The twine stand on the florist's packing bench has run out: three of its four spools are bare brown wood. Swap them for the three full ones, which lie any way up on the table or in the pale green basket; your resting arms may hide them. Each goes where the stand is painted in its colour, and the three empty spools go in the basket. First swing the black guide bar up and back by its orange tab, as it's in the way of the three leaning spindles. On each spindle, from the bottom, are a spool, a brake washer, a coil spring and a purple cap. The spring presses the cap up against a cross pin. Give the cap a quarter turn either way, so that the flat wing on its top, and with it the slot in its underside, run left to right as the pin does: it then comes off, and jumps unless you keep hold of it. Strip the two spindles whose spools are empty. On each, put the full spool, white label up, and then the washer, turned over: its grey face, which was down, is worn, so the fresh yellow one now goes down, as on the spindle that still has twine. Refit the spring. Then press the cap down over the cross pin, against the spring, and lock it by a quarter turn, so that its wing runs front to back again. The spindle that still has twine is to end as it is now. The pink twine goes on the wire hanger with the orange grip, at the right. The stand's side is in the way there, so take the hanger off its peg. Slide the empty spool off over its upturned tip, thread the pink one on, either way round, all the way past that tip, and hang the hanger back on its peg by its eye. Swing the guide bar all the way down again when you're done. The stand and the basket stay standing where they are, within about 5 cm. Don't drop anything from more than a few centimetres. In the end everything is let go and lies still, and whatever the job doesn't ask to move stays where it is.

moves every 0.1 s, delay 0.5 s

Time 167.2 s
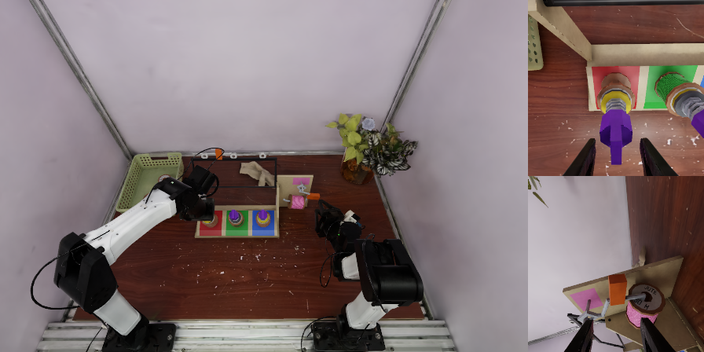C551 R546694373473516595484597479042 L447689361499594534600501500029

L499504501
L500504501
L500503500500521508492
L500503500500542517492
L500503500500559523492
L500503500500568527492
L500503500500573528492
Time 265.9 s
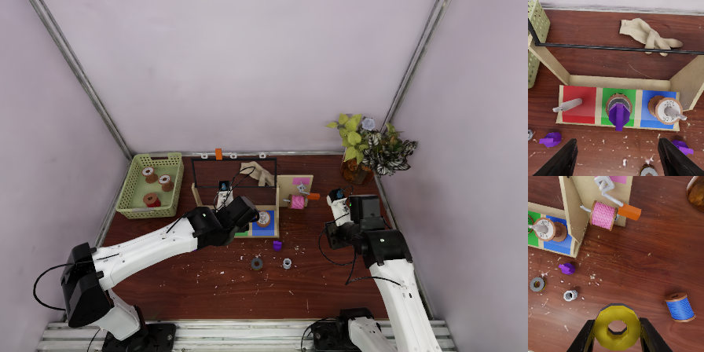C551 R547672337485581557596500526039 L472677354495571570600500508072

L527511505503501499500
L527514505503502499500
L527514509503501499500
L524512509503501500500
L518517512
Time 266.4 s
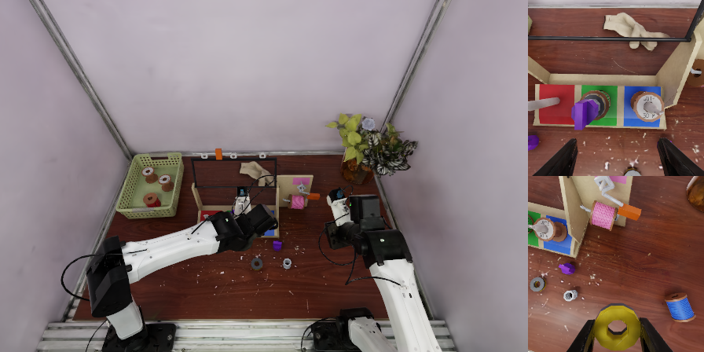C551 R547672337485581557596500526039 L484683354496570572600501504072

L509517516
L505520521
L503524521
L500520516
L499521513
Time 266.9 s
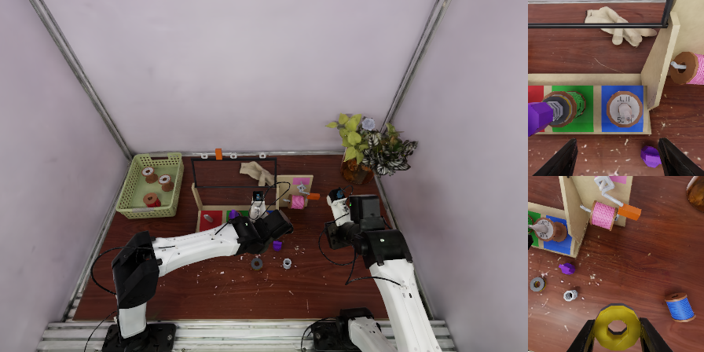C551 R547672337485581557596500526039 L495691356499569573600500501072

L500520510
L500521511
L499520509
L499518507
L500516505
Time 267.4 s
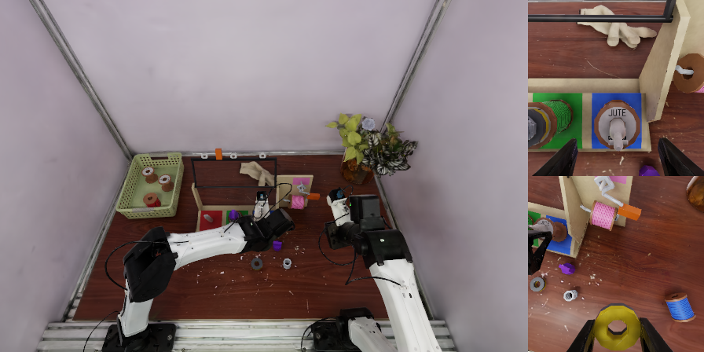C551 R547672337485581557596500526039 L497698362499567574600499501072

L500516504
L499518504
L498518504497501502500
L498517504497501502500
L498515502498501502500
